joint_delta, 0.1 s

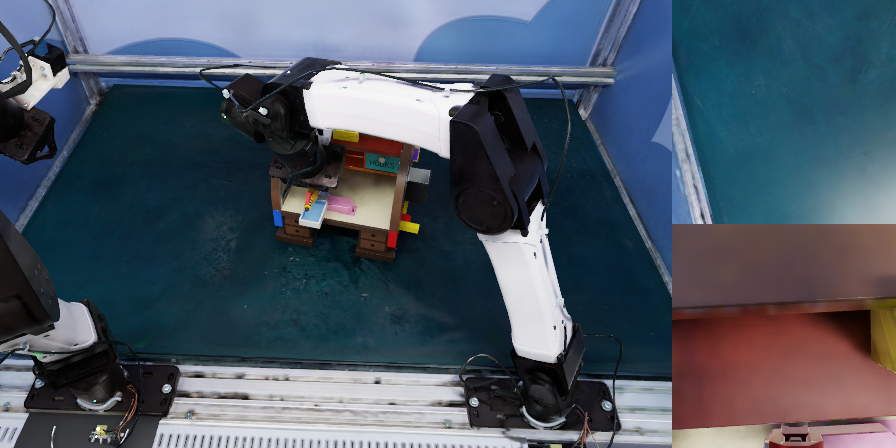R joints 58 118 108 -68 29 69, 300 16 141, 49 -15 -86, -25 -97 3, 20. L joints 30 63 74 -71 11 47, 230 395 251, 52 8 -85, -28 -93 -25, 29. Camera -296 -34 686, 67 3 -74, 4 -100 0

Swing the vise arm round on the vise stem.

R491527543453494551480 L500500500500500500501
